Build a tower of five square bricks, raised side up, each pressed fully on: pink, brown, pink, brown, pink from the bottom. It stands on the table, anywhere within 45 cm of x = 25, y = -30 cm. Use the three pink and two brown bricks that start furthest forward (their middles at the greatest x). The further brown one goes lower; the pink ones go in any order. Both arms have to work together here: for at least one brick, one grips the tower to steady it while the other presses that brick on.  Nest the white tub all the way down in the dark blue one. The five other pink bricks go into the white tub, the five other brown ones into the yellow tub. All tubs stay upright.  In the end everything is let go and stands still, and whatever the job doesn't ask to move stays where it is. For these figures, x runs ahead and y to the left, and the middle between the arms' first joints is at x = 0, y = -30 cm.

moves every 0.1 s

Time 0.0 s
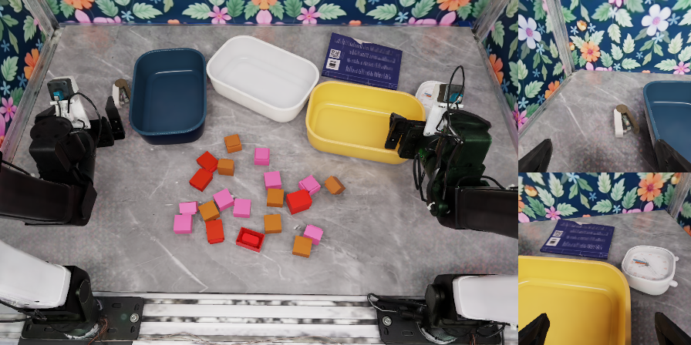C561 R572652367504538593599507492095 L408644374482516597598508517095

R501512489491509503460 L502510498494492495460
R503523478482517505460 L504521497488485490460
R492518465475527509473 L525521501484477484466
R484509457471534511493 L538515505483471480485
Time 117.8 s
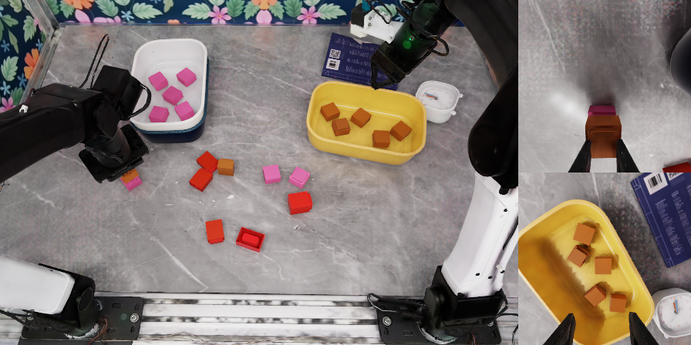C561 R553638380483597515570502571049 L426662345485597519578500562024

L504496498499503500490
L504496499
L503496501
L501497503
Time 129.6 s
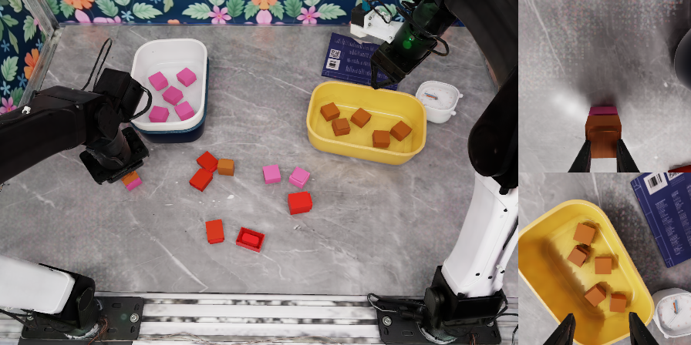C561 R553638380483597515570501571049 L426664345485597518580501560024

L500505498
L501508495497500499500
L500511491496500499500
L500515487495500501500
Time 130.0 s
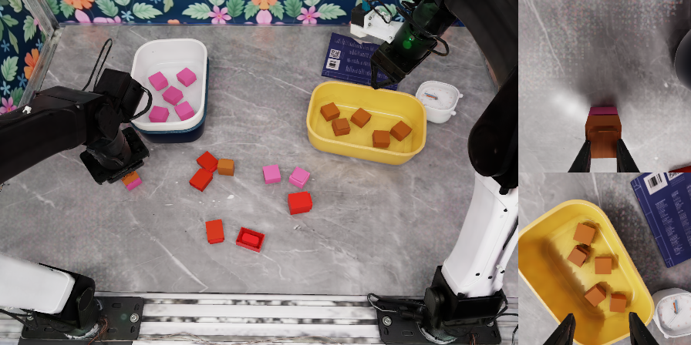C561 R553638380483597515570501571049 L426664345485597518580501560024

L500518482494500502500
L500519479492500502500
L498521475489500501500
L498523472484499499500
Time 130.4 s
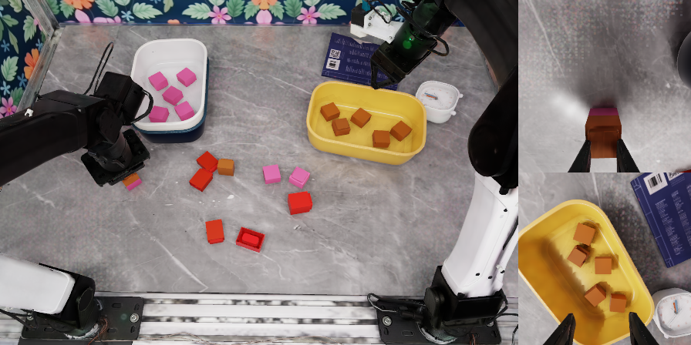C561 R553638380483597515570501571049 L426665344485597519580501560024

L498526469480499496500
L500527465478500496500
L499527463479500497500
L499528461481500499500
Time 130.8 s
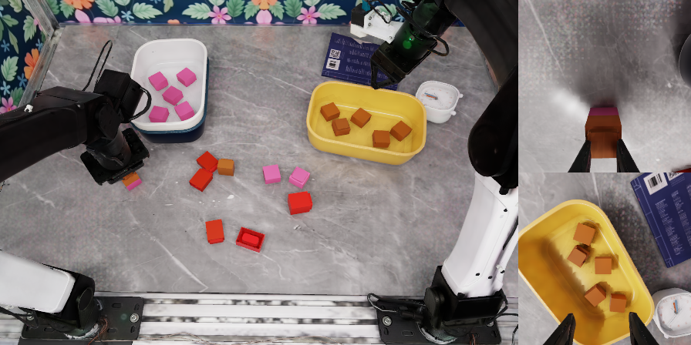C561 R553638380483597515570501571049 L426665345486598517580501560024

L499529459482500501500
L499528460482500501500
L499527461483500500500
L498527461482500500500
L498527461482500500500
L498527461482500501500
L498527461482500501500
L498527461482500501500
L498527461482500500500
L498509485494499501490
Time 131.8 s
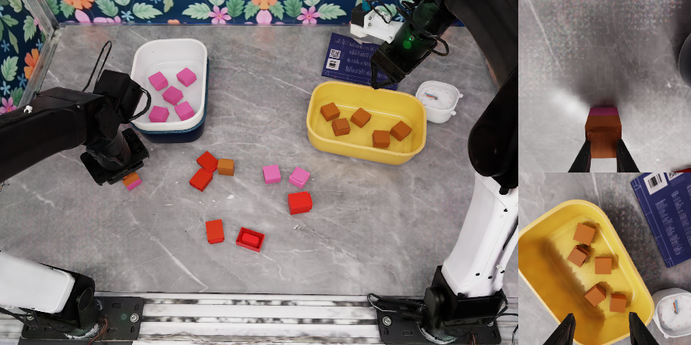C561 R553638380483597515570501571049 L426665344486598517580501560024

L499490508506499501490
L500494505503499501490
L500497502
L500497500501500501526
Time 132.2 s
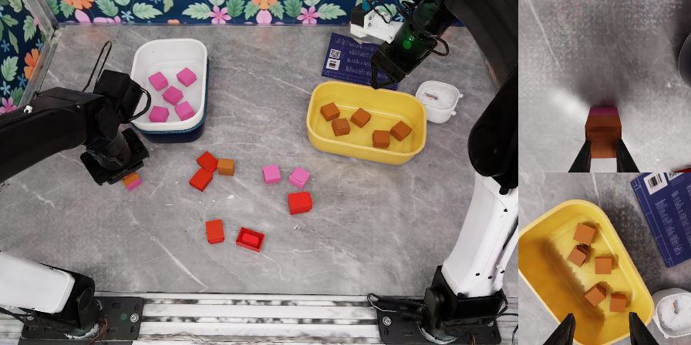C561 R553638380483597515570501571049 L426665345486598517580501560028

L499497500501499501526
L500498500501499501518
L500497500
L500498500
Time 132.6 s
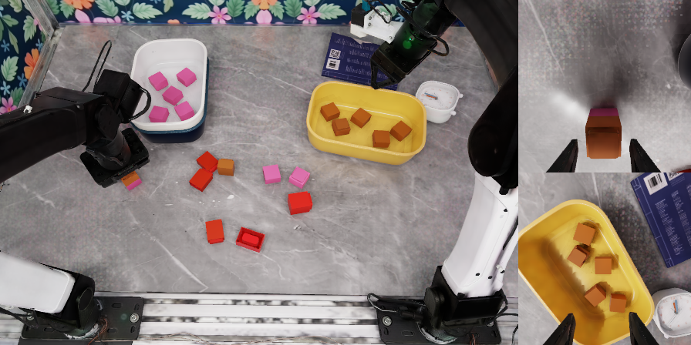C561 R553638380483597515570501571049 L426665345486597518580501560049

L500498500
L501491497499501500500
L501484495498503501500
L511476498498513501500
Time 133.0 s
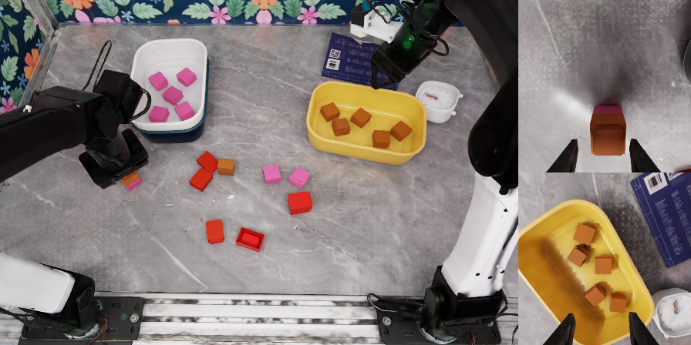C561 R553638380483597515570501571049 L426664344485598516580503560049

L521468504500522500500
L536473507501536500500
L546482507500546500500
L554492504499554500500
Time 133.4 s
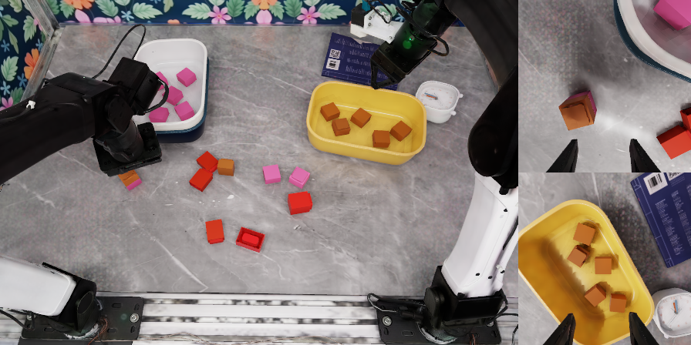C561 R553638380483597515570501571049 L437657345490597521596504529049

L558497504498557500500
L559500504497558501500
L560501506497558500500
L561500507497559499500
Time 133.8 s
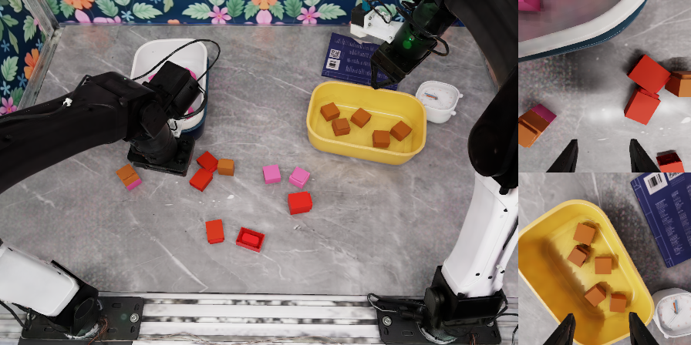C561 R553638380483597515570501571049 L453659344498598519596507473049

L561499506497559499500
L562500505497560499500
L561500502497560499500
L559501500496560499500
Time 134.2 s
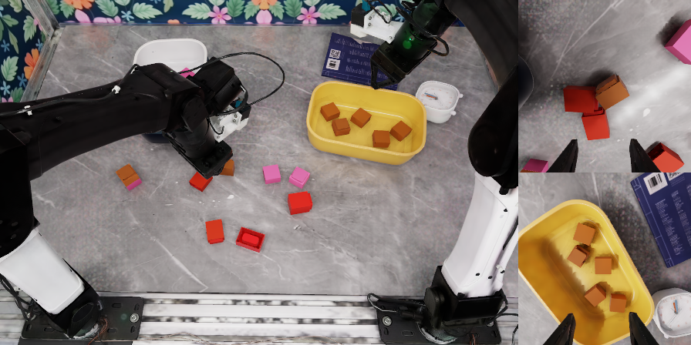C561 R553638380483597515570501571049 L471659346506599515566507425049

L558501498495560500500
L557501497494560500500
L556502495493560500500
L554502493492560501500
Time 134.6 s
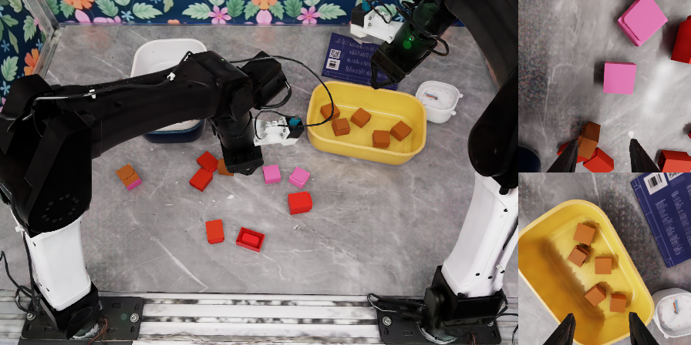C561 R553638380483597515570501571049 L489660347510599507514505401049

L552503492492560501500
L550503492492556501500
L547503491492553501500
L538503493493540500500
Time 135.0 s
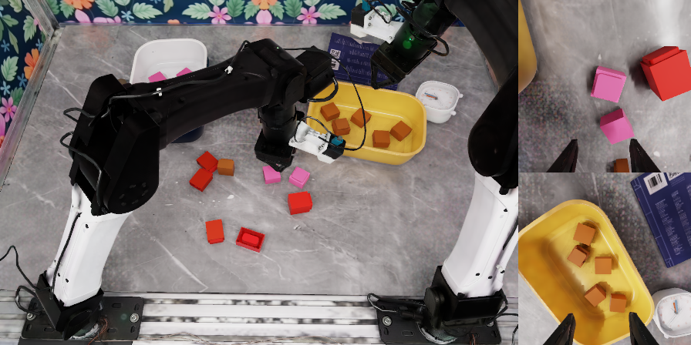C561 R553638380483597515570501571049 L507661349509600500463503407049

L530503494494528499500
L515502492494516499500
L506502491494509499500
L502502490494506499500
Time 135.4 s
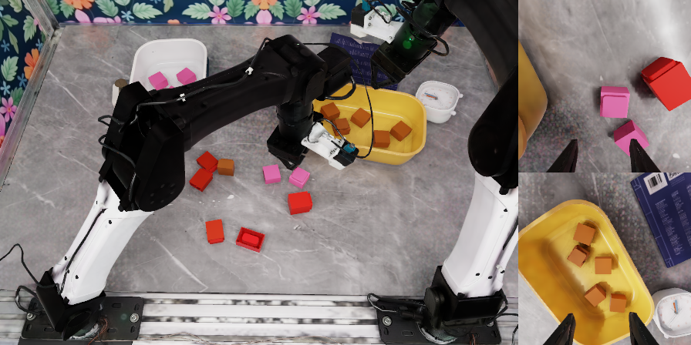C561 R553638380483597515570501571049 L512661349508600498448502415049

L503502491495504499500
L504502492495503498500
L505502493495502498500
L505502494496502498500
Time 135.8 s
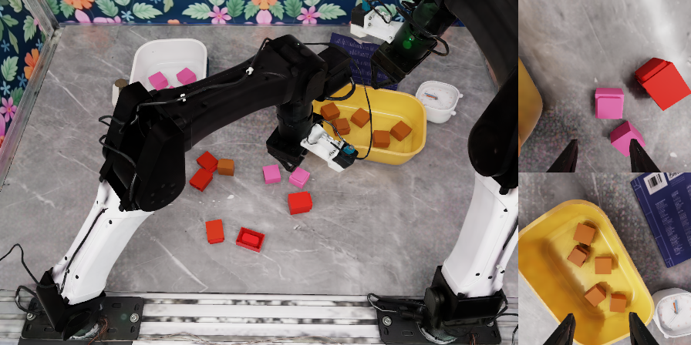C561 R553638380483597515570501571049 L512661348508600495446500416049

L504502496497501498500
L502501497
L501500498
hold
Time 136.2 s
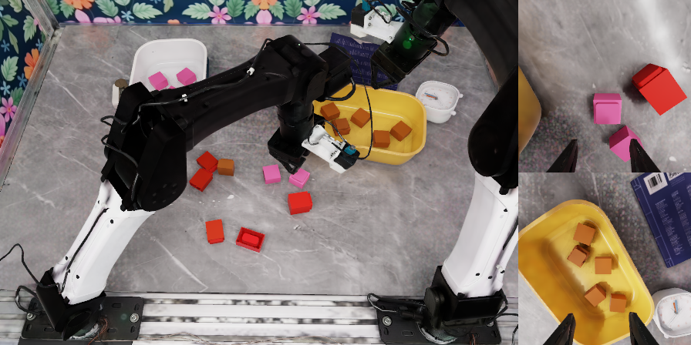C561 R553638380483597515570501571049 L513662347510599492446499416049

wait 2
L501501501
L502502501501500500500
L504508500502499499500
L506514500
L506524499
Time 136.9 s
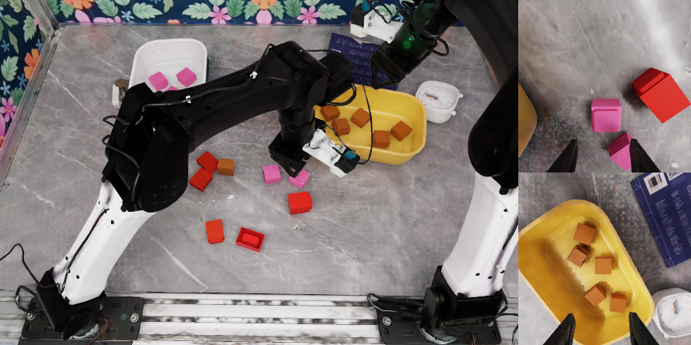C561 R553638380483597515570501571049 L514664346510599492445499417049

L506527500
L504526500
L502523500501498500500
L502514502
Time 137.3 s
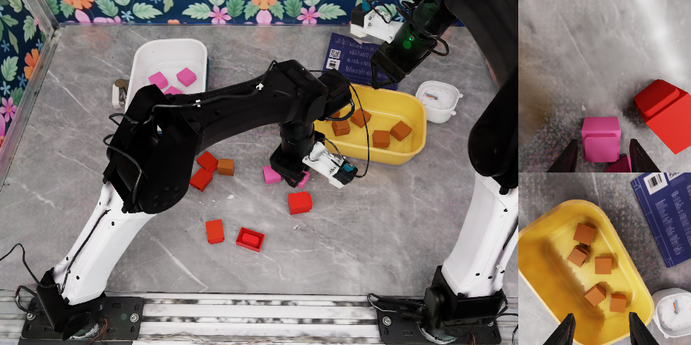C561 R553638380483597515570501571049 L514672345510599492445499417049

L501507502
L500505501
L499504501
L499502501
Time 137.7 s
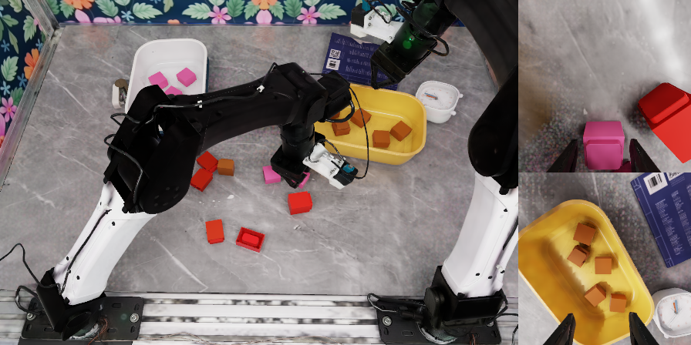C561 R553638380483597515570501571049 L514673345510599492445499417049

L499502501
L499502501
hold
L500499502501500501460
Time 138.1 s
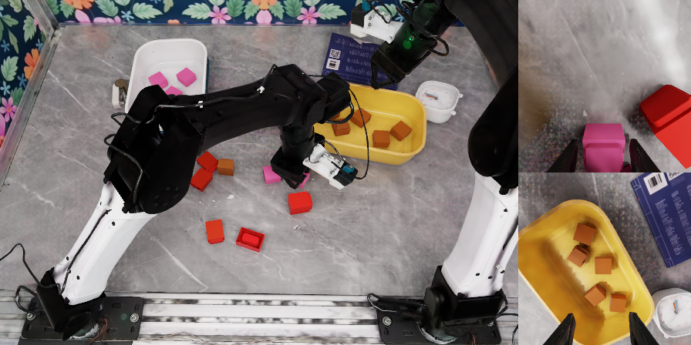C561 R553638380483597515570501571049 L514673345510599492446499416040

L499499501501500501460
L499499501500500501469
L500499501500500501470
L500498501500500500470
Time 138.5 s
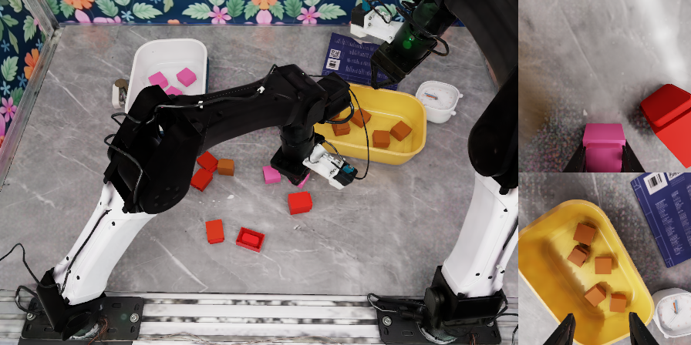C561 R553638380483597515570501571049 L514673345510599493446499416031

L498491499499500501490
L497484498499500502490
L492471500500495500490
L486463502501490499490
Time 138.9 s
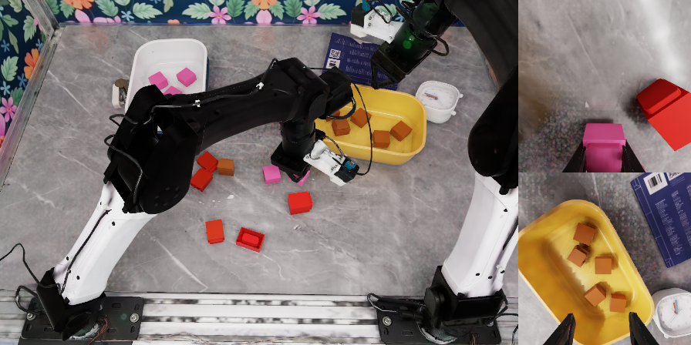C561 R553638380483597515570501571049 L514670345508599492447498415031

L464464502501481498490
L446462503503473496490
L427467504503466496490
L422474509505463495490
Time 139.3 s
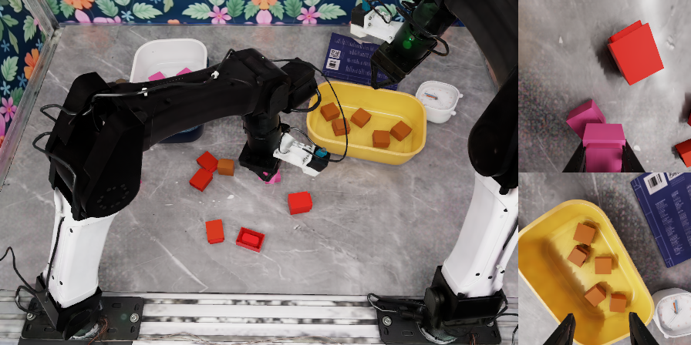C561 R553638380483597515570501571049 L495662343508599493470496405031

L421481508505462496490
L421486504504463497490
L422487503504463498490
L421487502504463498490
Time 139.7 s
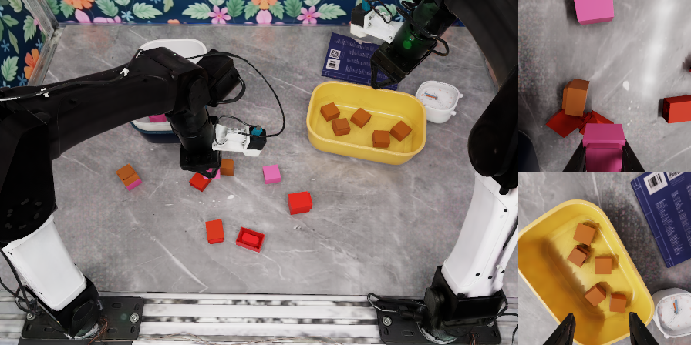C561 R553638380483597515570501571049 L467659343509600497510496401031

L420488501504464498490
L419489500504465498490
L423491500504467499490
L428493500504470499490
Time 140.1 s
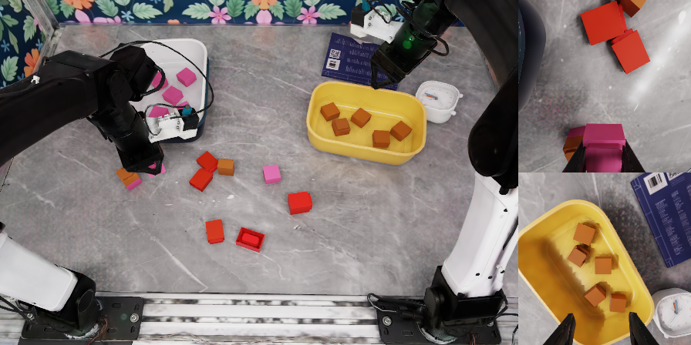C561 R553638380483597515570501571049 L440657344510599503547498412031

L444498500503478499490
L458503500503485499490
L477505499502493499490
L488504499502497499490
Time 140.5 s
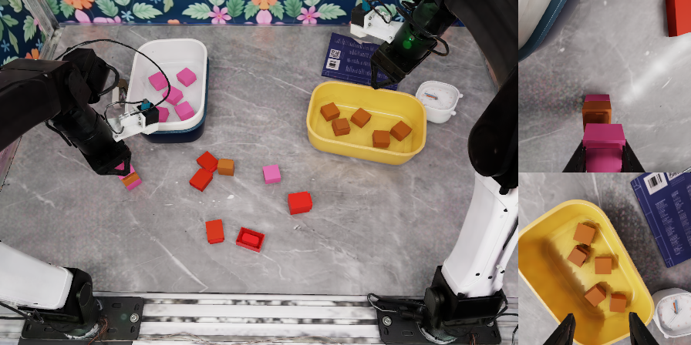C561 R553638380483597515570501571049 L427658343509600504563497422031

L495500501503500499490
L497499501503500499490
L498499500503501499490
L498499500
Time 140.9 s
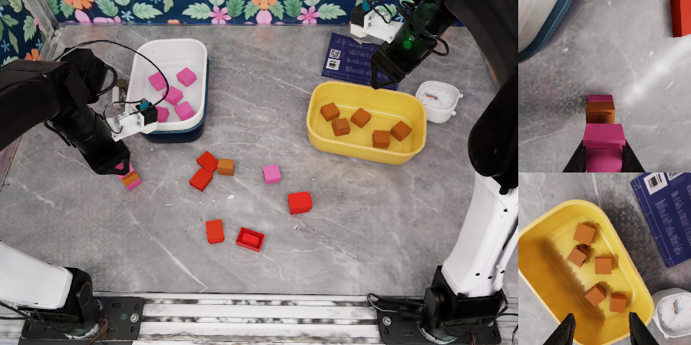C561 R553638380483597515570501571049 L426658344509600505563498422031

L498499500
L498499500
L499498500
L500497501
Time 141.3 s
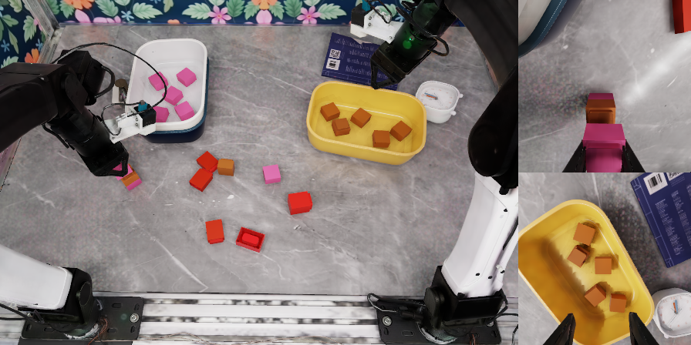C561 R553638380483597515570501571049 L426658343509599506562499422031

L501498501
hold
hold
hold
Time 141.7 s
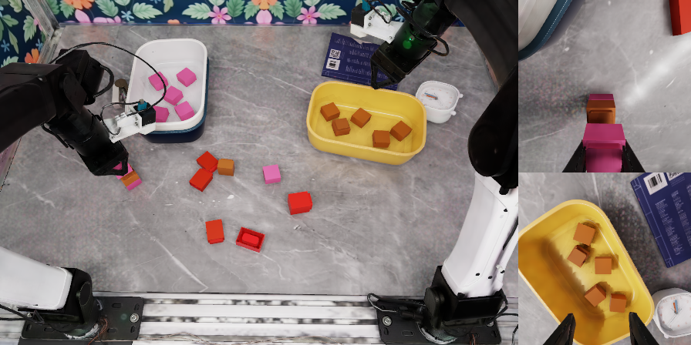C561 R553638380483597515570501571049 L426658344510599507562499422031

L502500502
L505500505
L504500505
L504500504
L501502505
L500504505
L499507504
L500510503
L500511502
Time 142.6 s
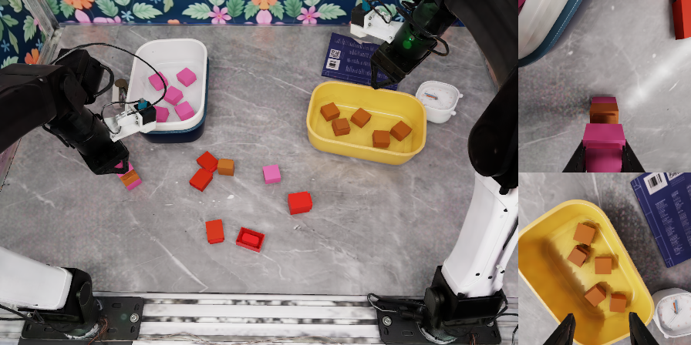C561 R553638380483597515570501571049 L426659345510599508562500422031

L500512500
L500510501
L500509500
L500509500
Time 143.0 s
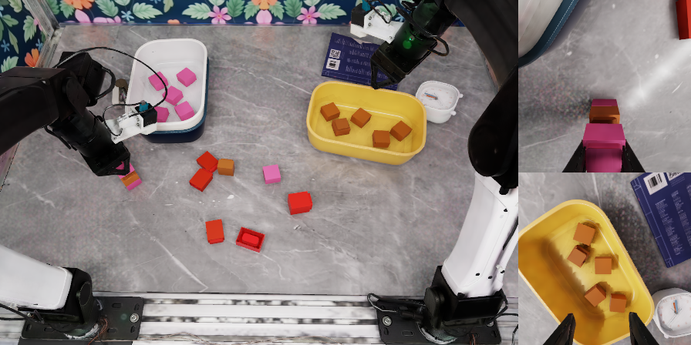C561 R553638380483597515570501571049 L426660345510599508562501422031

L500509500
L500508500
L500507500
L500506499
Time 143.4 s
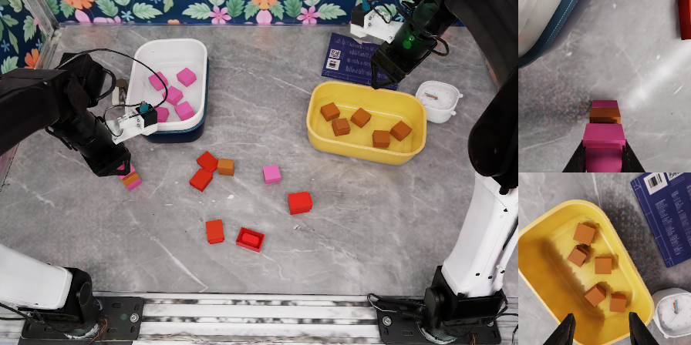C561 R553638380483597515570501571049 L426661345510599508562501422031

L500506499
L500505499
L500503499
hold
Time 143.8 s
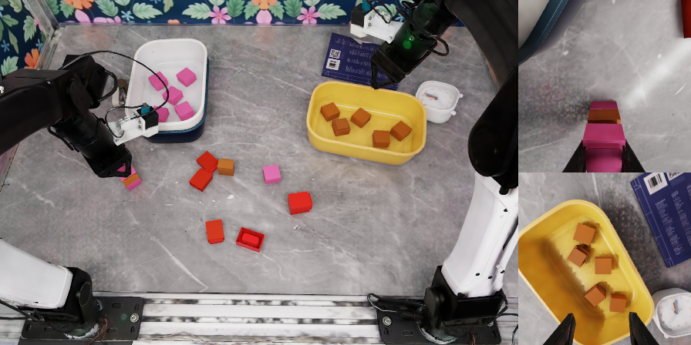C561 R553638380483597515570501571049 L426662345510599506562499422031

hold
hold
L500502499500499501505
L499505499
L499508496498499501500
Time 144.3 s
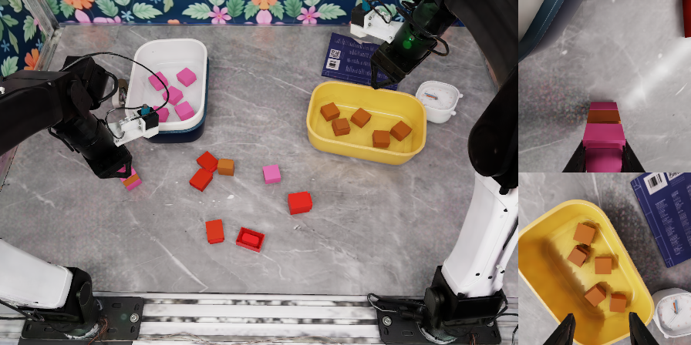C561 R553638380483597515570501571049 L426663345510599506562499422031

L499510494496500501500
L498513490496500500500
L497516486495500499500
L497516484494500499500
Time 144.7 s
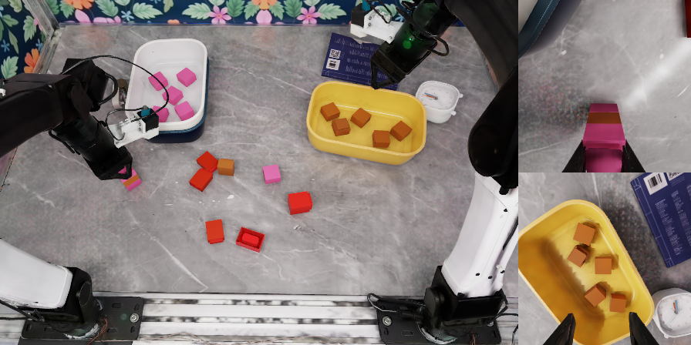C561 R553638380483597515570501571049 L426664344511599507562499422031

L497519480491500500500
L496521478487500504500
L496523476483500508500
L496525474482500508500
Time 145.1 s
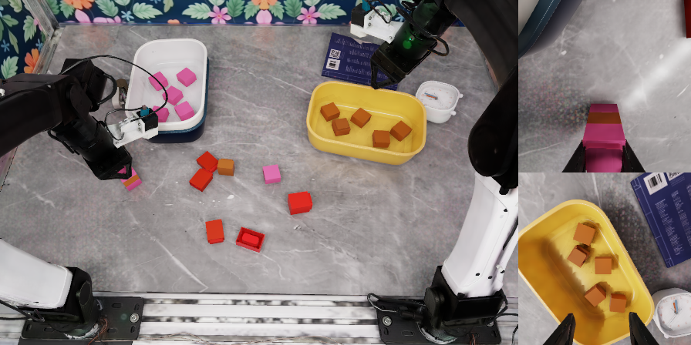C561 R553638380483597515570501571049 L426664345510599506562498422031

L494525472482500507500
L494525469485500505500
L493526467486500503500
L493526468486500503500
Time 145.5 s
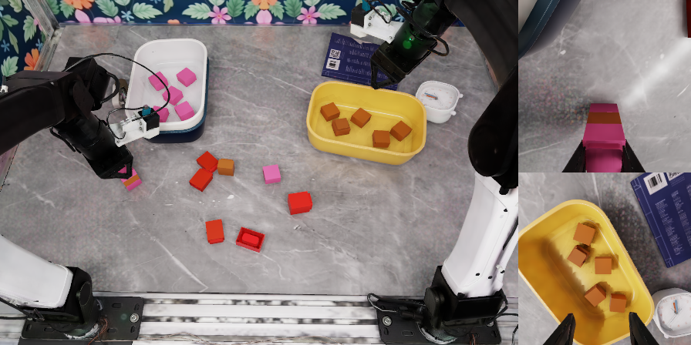C561 R553638380483597515570501571049 L426664345510599506562498422031

L494527469485500503500
L495526469485500503500
L495525470485500503500
L495525470485500503500
L495525469485500504500
L494525470485500504500
L494525469485500504500
R489502499502497502500 L495525469485500503500
R478504498504495503500 L495525469485500503500
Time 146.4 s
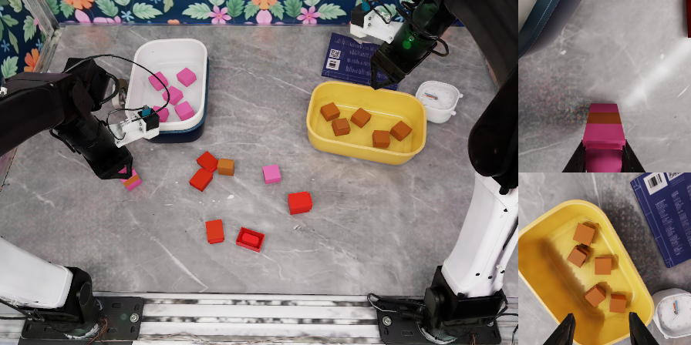C561 R552639380483597515570502572049 L426664345510599506562499422031

R456510489505490506500 L495525470485500503500
R435510482508485508500 L495525469485500503500
R420511476509482510500 L495525470485500503500
R415511475509482511500 L495525470485500503500
